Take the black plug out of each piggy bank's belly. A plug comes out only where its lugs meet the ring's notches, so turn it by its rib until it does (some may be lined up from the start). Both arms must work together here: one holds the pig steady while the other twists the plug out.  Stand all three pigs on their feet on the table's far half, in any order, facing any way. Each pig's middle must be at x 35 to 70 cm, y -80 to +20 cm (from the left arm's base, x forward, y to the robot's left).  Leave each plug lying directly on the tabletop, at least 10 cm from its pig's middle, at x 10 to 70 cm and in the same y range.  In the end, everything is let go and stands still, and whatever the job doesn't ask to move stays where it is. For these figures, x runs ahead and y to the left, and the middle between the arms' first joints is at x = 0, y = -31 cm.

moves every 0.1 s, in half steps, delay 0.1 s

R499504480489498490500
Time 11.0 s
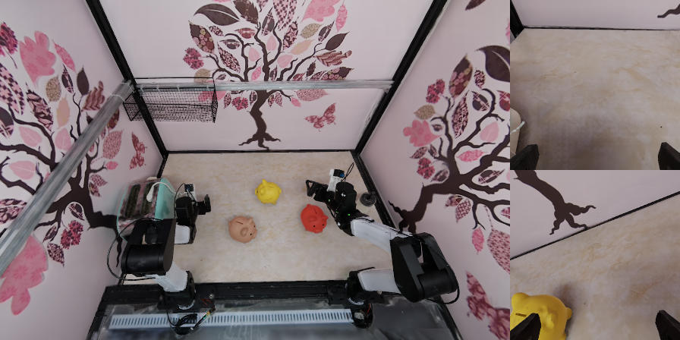C550 R566682387476535590587548505090 L434701382495539592600499505090

R501508461480498478500
R503508434472496470500
R503504419471494464500
R506504441477496471500
R511516436474496469500
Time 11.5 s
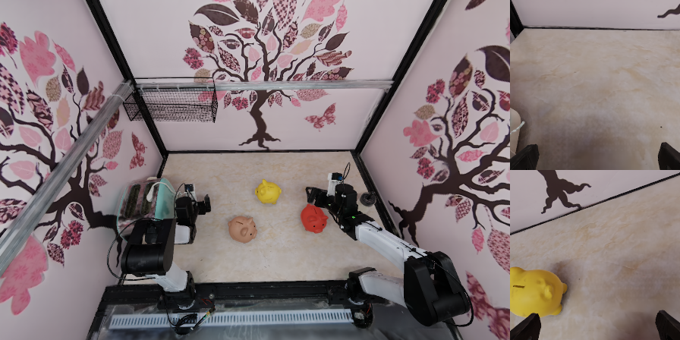C550 R565683377477548585592539503090 L434701382495539592600499505090

R513524427472496468500
R512516429477496471500
R513506425479494472500
R516508422479494470500
R514508429479494472500
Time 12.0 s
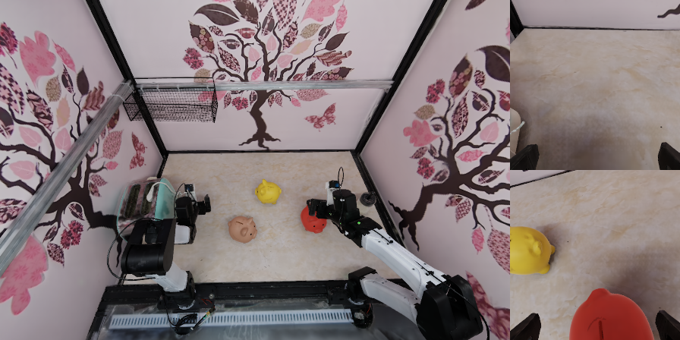C550 R565687363482563575597524503090 L434701382495539592600499505090

R517506432481494472500
R519506440481494474500
R518502446484494475500
R516498453487496479500
R513494470492498483500
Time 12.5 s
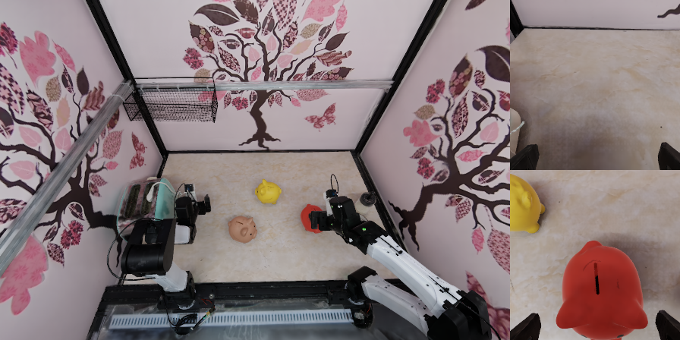C550 R566690351487574566599511506090 L434701382495539592600499505090

R513492476494498485500
R514490480497498486500
R510486481497496486500
R510484481497496486500
R508484484497496486500
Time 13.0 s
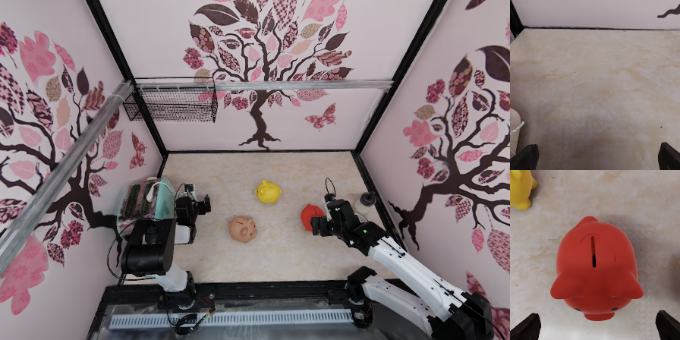C550 R567692346491579561600504509090 L434701382495539592600499505090

R510486483497496486500
R509486486497496488500
R510486489500498490500
R507484496501500494500
R506482501
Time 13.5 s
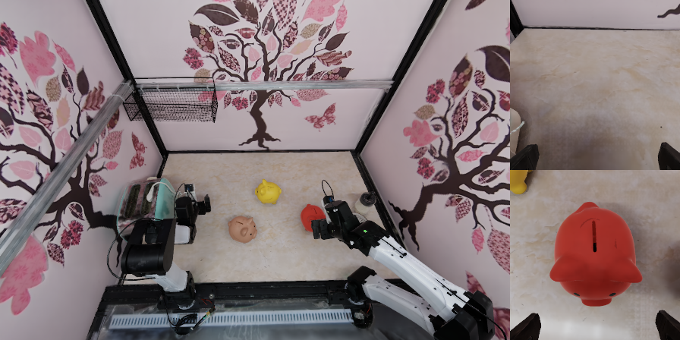C550 R568692342494582557599499511090 L434701382495539592600499505090

R505482503
R505482503
R505484503
R503486503
R502490501
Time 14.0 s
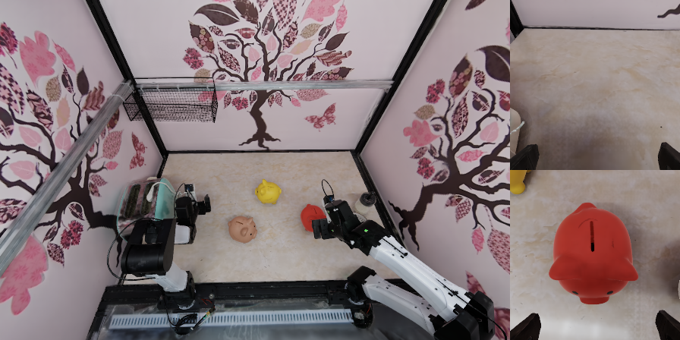C550 R568691343495582558599498511090 L434701382495539592600499505090

R502496500
hold
hold
hold
hold
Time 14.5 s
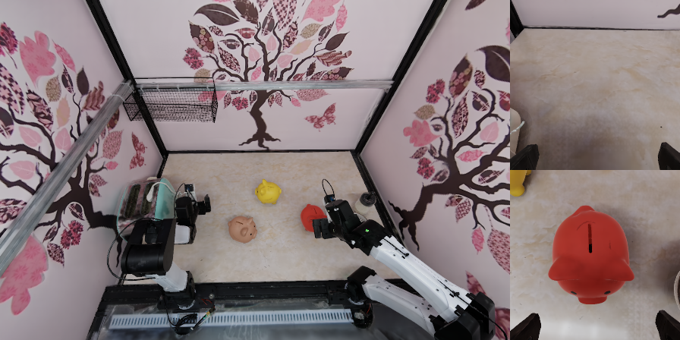C550 R569690343496581558599497511090 L434701382495539592600499505090

R492510516
R487520532502502500500
R487520532
R489528533
R493530530
R494534528
R499538523
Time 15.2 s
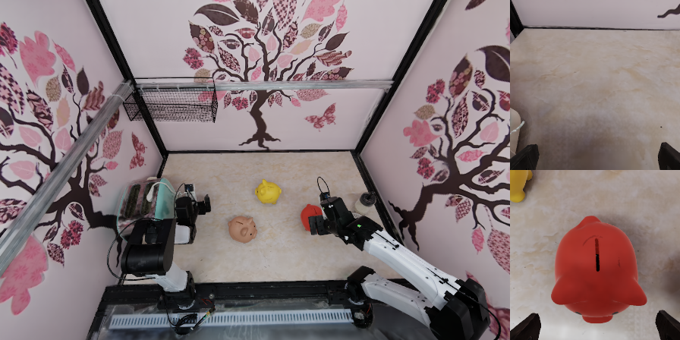C550 R566693347496581559599497511090 L434701382495539592600499505090

R500534518
R500530516
R499530513
R498534511
R498534511
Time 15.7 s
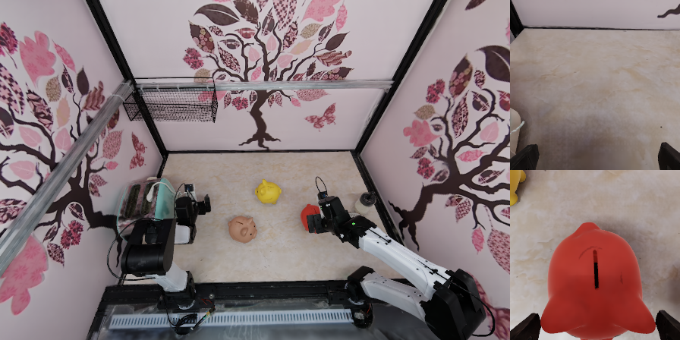C550 R566696351497580560599496511090 L434701382495539592600499505090

R499530506
R499524504
R500520500
R500520498
R501522496495500503500
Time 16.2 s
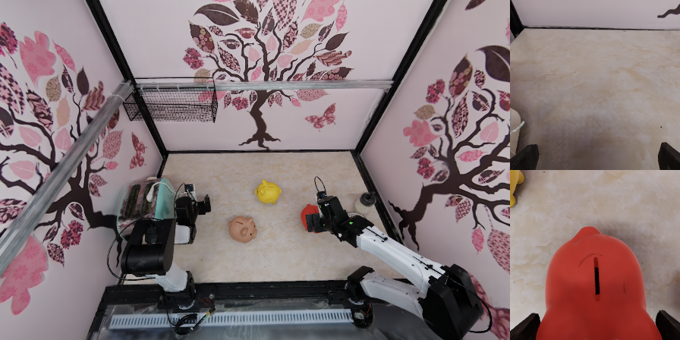C550 R566698352497580560599496510090 L434701382495539592600499505090

R501522496495500503500
R501518496
R500510498
hold
hold
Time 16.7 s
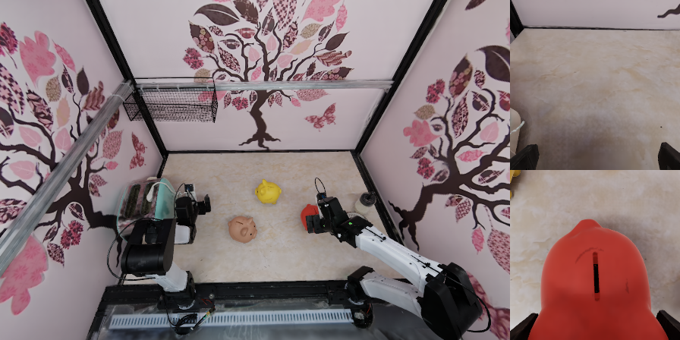C550 R566700352496581559599497510090 L434701382495540592600499505090

hold
hold
hold
R501500498500500498460 L514498497499504488460
R501500498500500498460 L529494493498508474460
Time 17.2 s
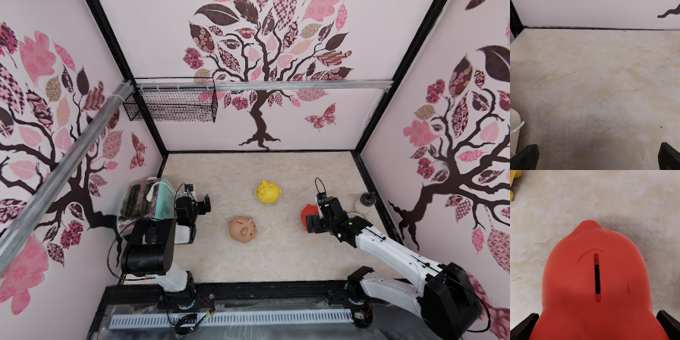C550 R566700352496581559599498511083 L434701382495540592600499505071

R501500498500500498460 L545490489497512462460
R501500498500500498460 L558482484500516455460
R501488498500500498460 L567478480499520453469
R501476498 L574480476497522451488
R491466498499502513490 L584478472494526450500
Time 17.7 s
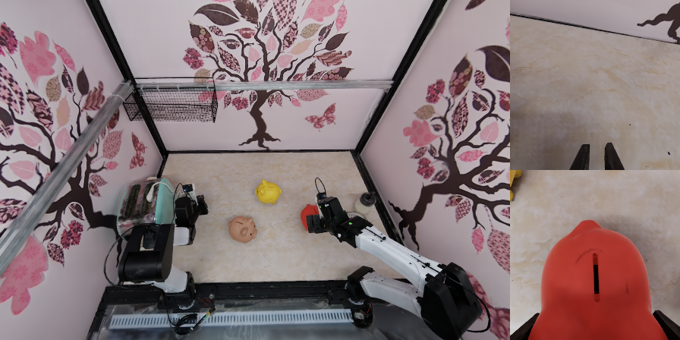C550 R566700352496581559599498511083 L440699381509539592598479500010

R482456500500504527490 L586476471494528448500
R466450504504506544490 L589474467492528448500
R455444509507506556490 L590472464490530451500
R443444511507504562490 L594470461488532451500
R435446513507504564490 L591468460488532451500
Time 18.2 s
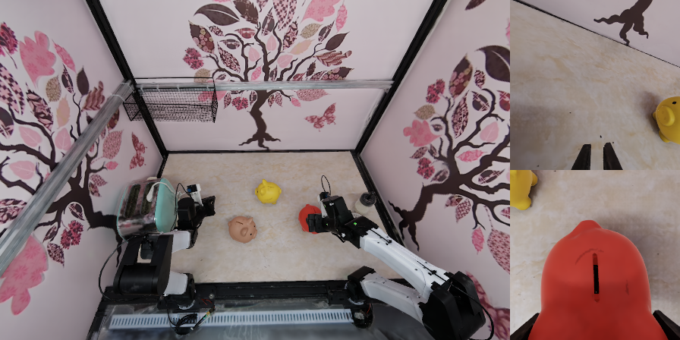C550 R562696350482580557598517507083 L457693376537534586585449485008

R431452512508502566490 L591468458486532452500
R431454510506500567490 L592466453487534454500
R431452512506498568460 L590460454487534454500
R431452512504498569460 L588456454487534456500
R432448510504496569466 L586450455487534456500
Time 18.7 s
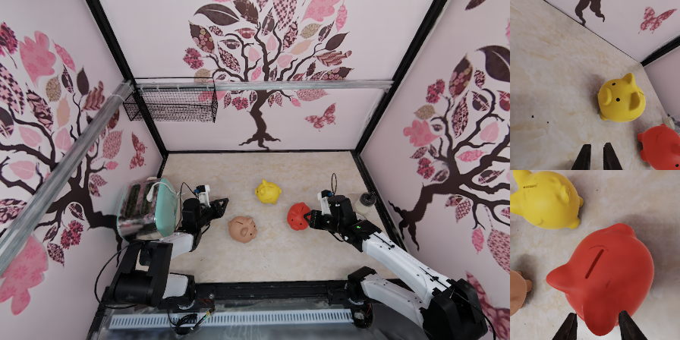C550 R552693352457569558586550505012 L474688369561528574564427476008

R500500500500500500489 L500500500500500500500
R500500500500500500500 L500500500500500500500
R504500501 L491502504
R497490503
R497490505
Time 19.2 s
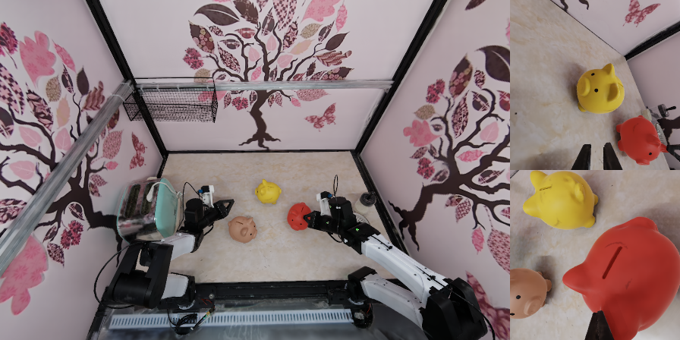C550 R550693351452567557583556504000 L477687367565526571559423475008

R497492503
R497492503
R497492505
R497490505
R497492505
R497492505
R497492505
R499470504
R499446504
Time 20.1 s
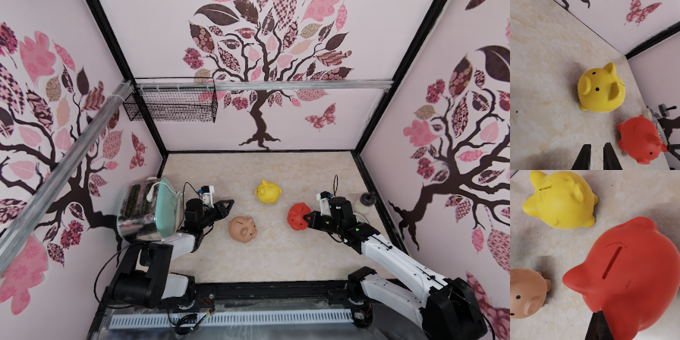C550 R550693351452567557583556504000 L477687367565527571559423476008

R497442503492510494500
R497452497480518486500
R498478490470528476500
R505504485462534468500
R510522481460540462500
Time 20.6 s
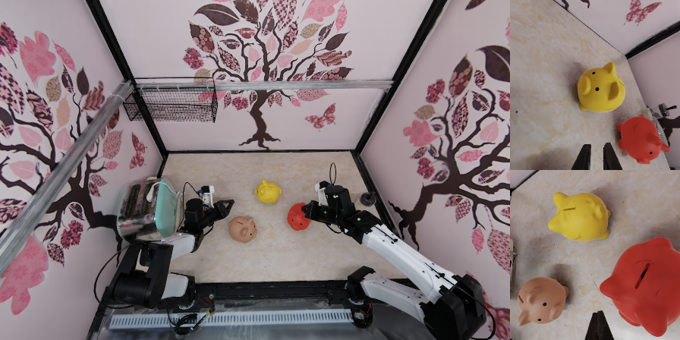C550 R546680353457571557585553498000 L477687367565527571559423476008

R514526482461544458500
R516524482467544455500
R520522481470542454500
R528518481479534462500
R532518480483534463500
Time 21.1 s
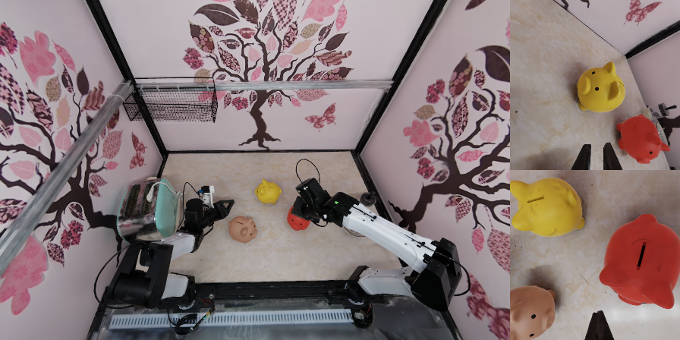C550 R541682352484587546591531473000 L477687367565527571559423475008

R530516480484532461500
R523512482485528462500
R523512482485530456500
R530510480486532450500
R530506480488526460500
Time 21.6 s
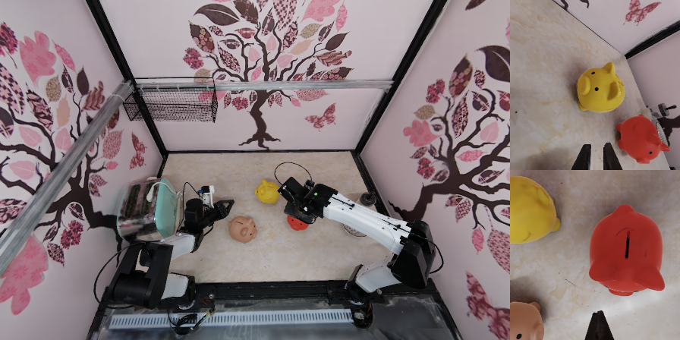C550 R540683350507592539589512457000 L477687367565527571559423475008

R539506482493518469500
R547502481495512479500
R540498486498506482500
R532498488499504486500
R529498491499502486500
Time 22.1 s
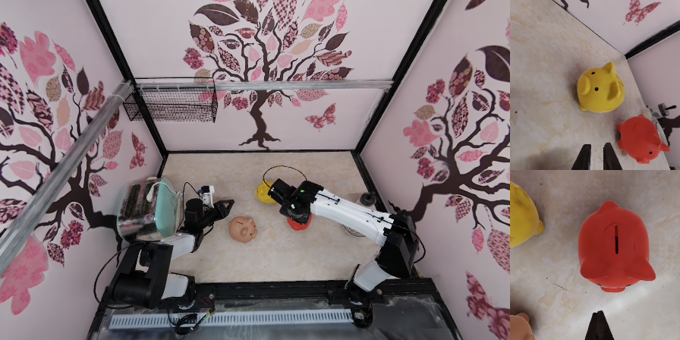C550 R541684349519592536587502450000 L477687367565527571559423475008

R525498492497502488500
R517498494498502492500
R509498496
R504498499
hold
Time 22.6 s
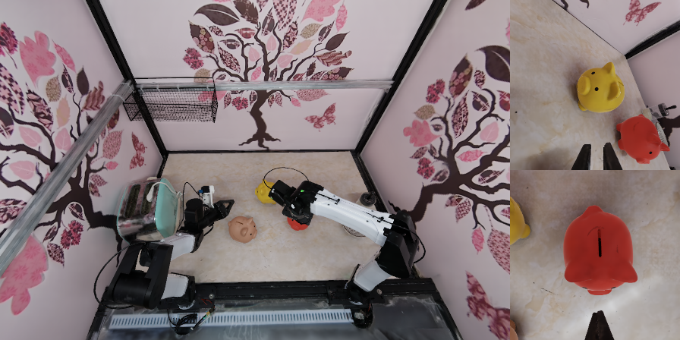C550 R544684348524591535586496449000 L477687367565527571559423475008

hold
hold
R499506504500500502540
R501514506500500502540
R504522509500500502540
R507528511500500500540
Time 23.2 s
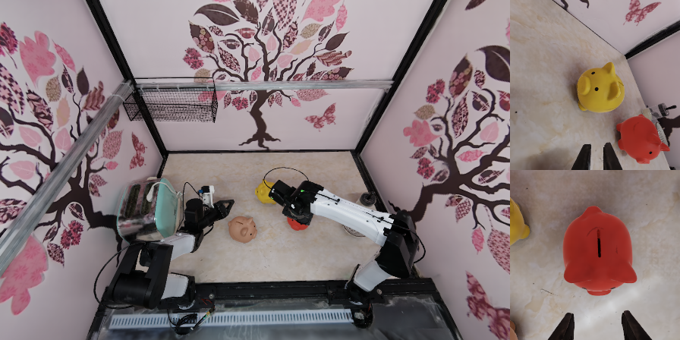C550 R544684348525591535586496449043 L477687367565527571559423475008

R507530511500498500540
R505530511500498502524
R505532511500498502508
R505532511
R503530512
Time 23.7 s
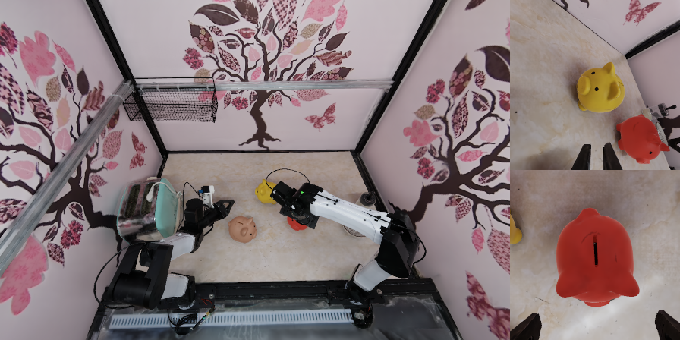C550 R546689350525590534585496448089 L477687367565527571559423475008

R503530512
R503536514
R503538514
R501538514
R499534513
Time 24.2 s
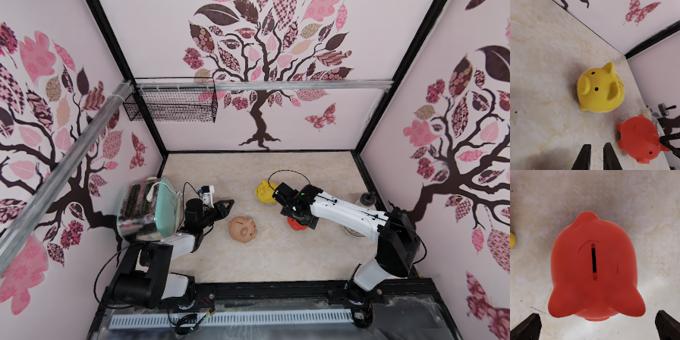C550 R548693352525590535585497447089 L477687367565527571559423475008

R498534511
R500536508
R502538508
R502540508
R501536504496498499500
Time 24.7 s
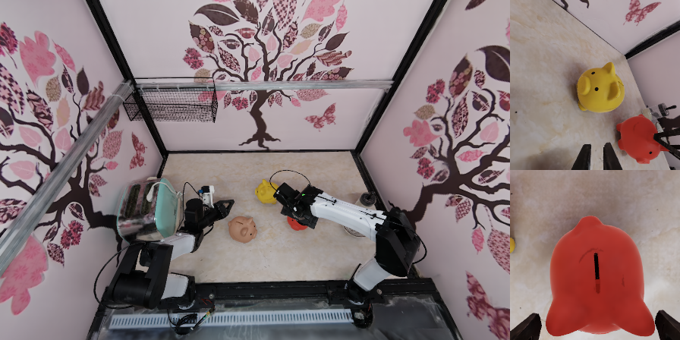C550 R548696353524590536585498447089 L477687367565527571559423475008

R500530502496498499500
R498524500496496499500
R500524500496496499500
R500524498493498497500
R501524498493498497500
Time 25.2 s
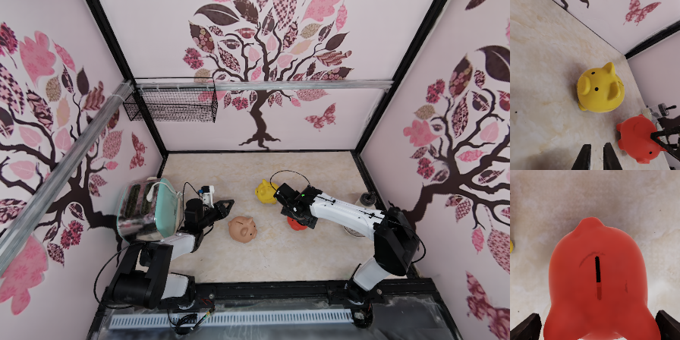C550 R548697354524590536585498448089 L477687367565527571559423475008

R500520498
R499512496
R498504499
hold
hold
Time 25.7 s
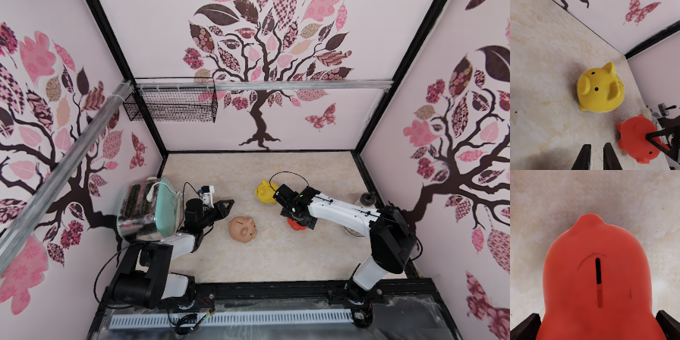C550 R548700354525590535586497449089 L477687367565527571559423475008

hold
hold
R500500500500500500460 L504498499497502495500
R500500500500500500460 L506498499494504491500
R500500500500500500460 L509494496492508485500
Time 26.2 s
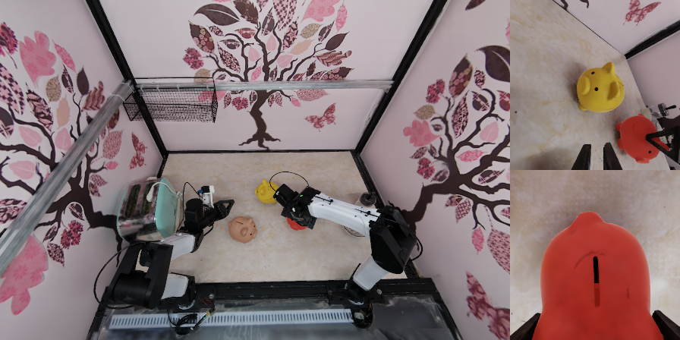C550 R548700354524591534586497449083 L477687367566527571558422475008

R500500500500500500460 L511492495490508484500
R500486500500500500460 L511492495490510482500
R500474500 L513492495488510482500
R500452500 L515492494487510480500
R500430500 L517492492487510480500
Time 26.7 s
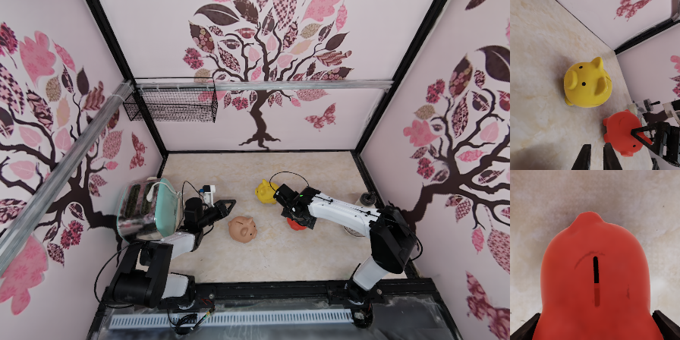C550 R548699354524591534586496449083 L480685365572524566550417475008

R490428502502502518490 L517492492487510480500
R487438499502502533490 L519490491487512480500
R483456496501502547490 L520488491487512480500
R472464496503500555490 L520486491488514482500
R462480497506496558490 L522486489488514482500
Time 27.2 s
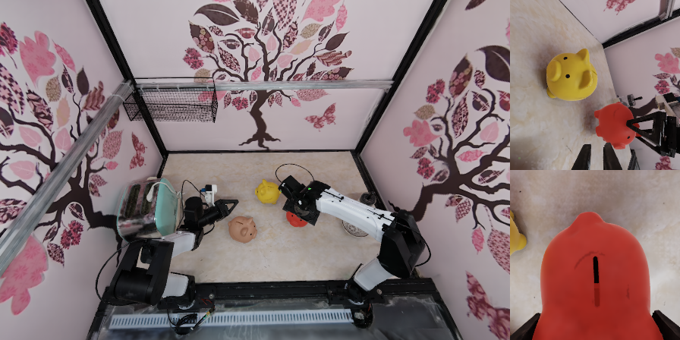C550 R547692354513594531584506446083 L483682364578519560539411478008

R451484501508492560490 L524486488486514483500
R444480507513490563490 L525488486486516483500
R439470512516488566490 L525488486486516483500
R438460517521488569490 L527488483486518483500
R437452521524486568490 L527488483486518483500
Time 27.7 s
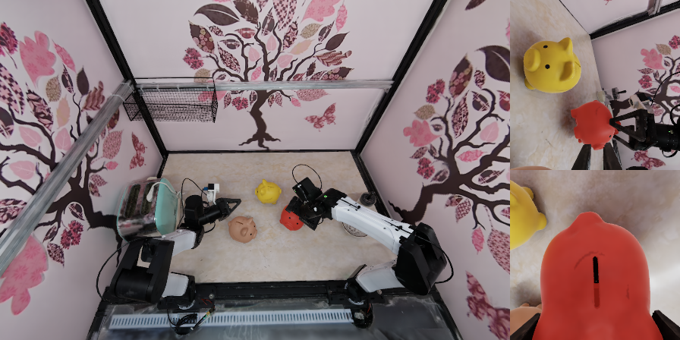C550 R543695351483594530579531447083 L486678362584515553529406480008

R438444523526484568490 L529486483486518483500
R438438523531482569490 L529486483486518483500
R442430522533482568490 L529486483486518483500
R443422520535480568490 L529486483488518484500
R445410517535480570490 L530484480488520484500
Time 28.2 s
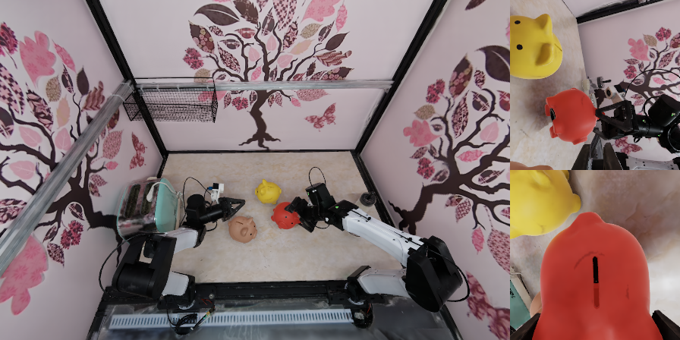C550 R537695352453581535565559452083 L491675359590509543518403484008

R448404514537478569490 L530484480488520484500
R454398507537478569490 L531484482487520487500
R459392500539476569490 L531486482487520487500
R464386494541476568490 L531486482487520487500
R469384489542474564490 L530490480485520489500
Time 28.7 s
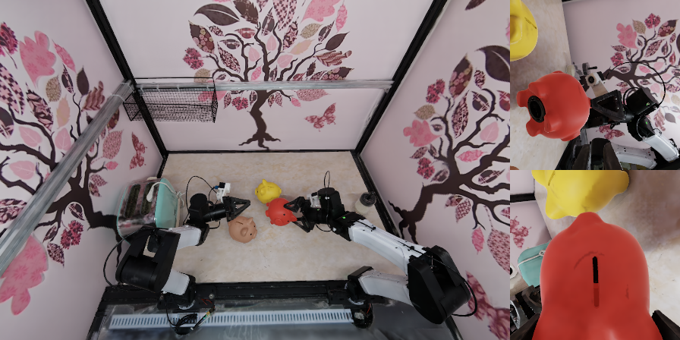C550 R532688352424553538542584465052 L497671355595503531507401488008

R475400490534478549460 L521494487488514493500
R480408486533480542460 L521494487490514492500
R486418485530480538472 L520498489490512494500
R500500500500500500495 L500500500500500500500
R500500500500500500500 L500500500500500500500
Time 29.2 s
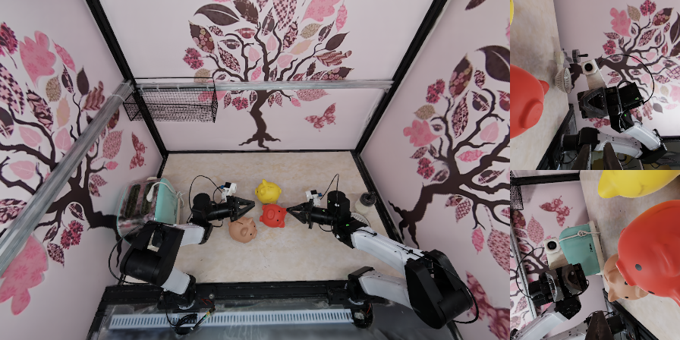C550 R530680351413533536525594476000 L501669353597500524502400492008

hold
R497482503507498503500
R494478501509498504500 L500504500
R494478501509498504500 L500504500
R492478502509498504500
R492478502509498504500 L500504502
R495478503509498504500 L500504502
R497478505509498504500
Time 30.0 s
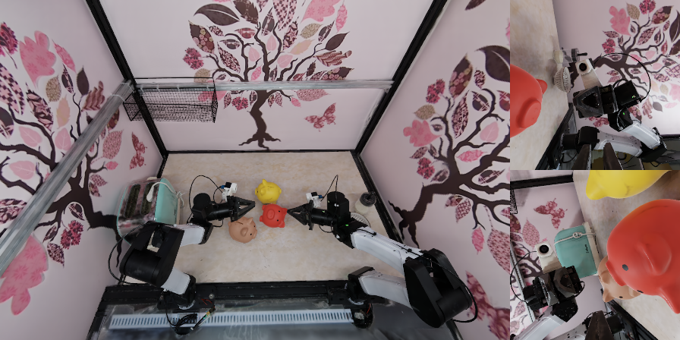C550 R530683351414537536527592471000 L501669353597500524502400491008

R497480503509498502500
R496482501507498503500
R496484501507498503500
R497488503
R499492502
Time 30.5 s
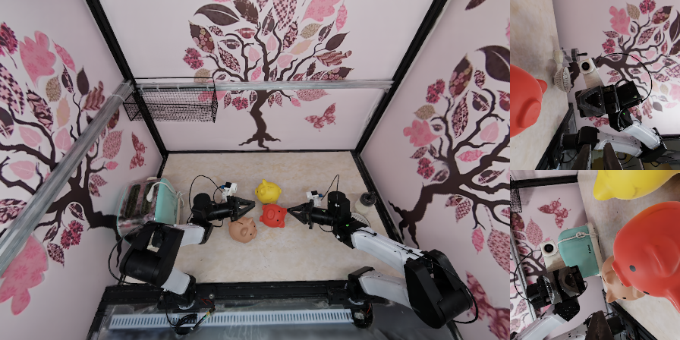C550 R530681352414535537526593474000 L501669353597500524502400491008

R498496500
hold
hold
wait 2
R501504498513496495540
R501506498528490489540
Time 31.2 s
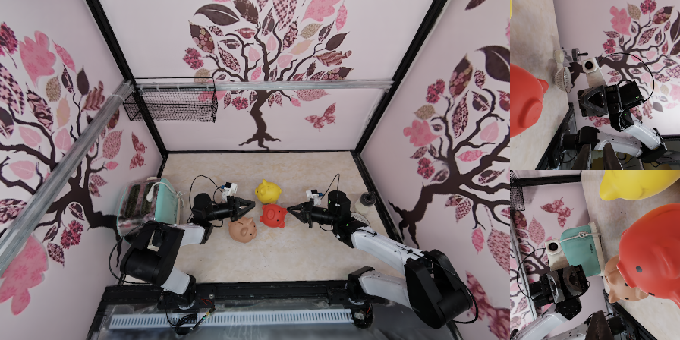C550 R530680352413534537526594476007 L501669353597500524502400491008

R503510497539488484540
R505514497545486483540
R507520496547484481540
R509528494548484478524
R511538493546486479508
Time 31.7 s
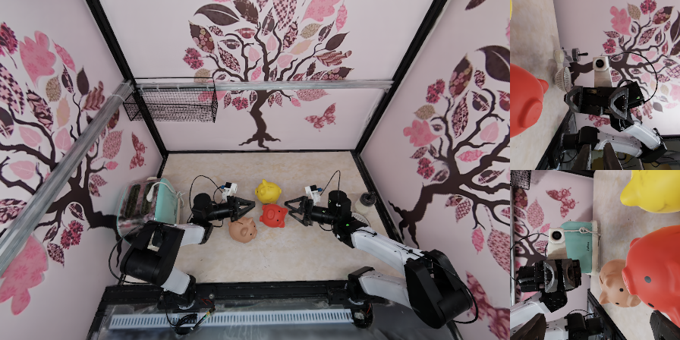C550 R529678352412530538535593508087 L501669353597500524502400491008

R513544493544486477500
R513544493544486477500
R513540495546486477500
R515542492546486479500
R515544492544486479500
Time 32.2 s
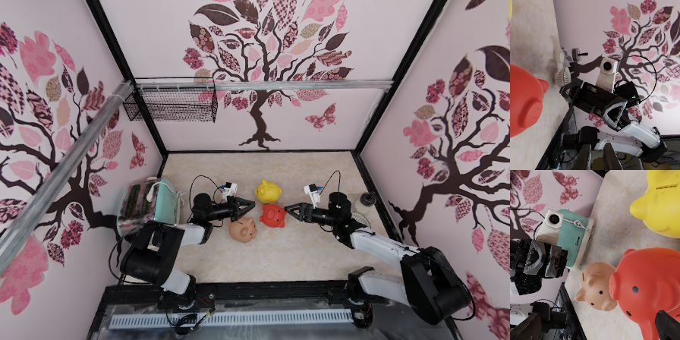C550 R530681352412528539544581539089 L501669353597500524502400491008

R515544492544486477500
R513540493544486477500
R513540493546486479500
R514544490544486479500
R514546490544486477500
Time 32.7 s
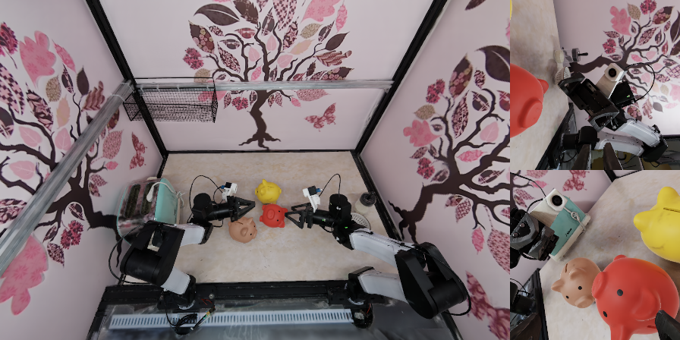C550 R532683352412527539547562563089 L501669353597500524502400491008

R514542490544486477500
R512540491544486479500
R514544489542486480500
R513544487542486478500
R513540487544486479500
